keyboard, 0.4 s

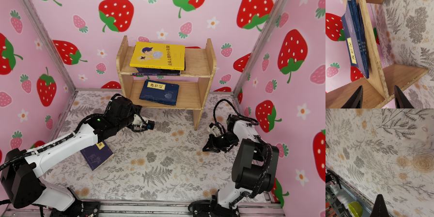R 221 771 374, -59 81 1, 81 59 -3, 0. L -104 622 492, 35 54 76, -27 84 -47, 46. Camera 872, 1 77 64, 100 -1 0

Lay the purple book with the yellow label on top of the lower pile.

L> a102 f45 s11 k12 q11 j9 z15
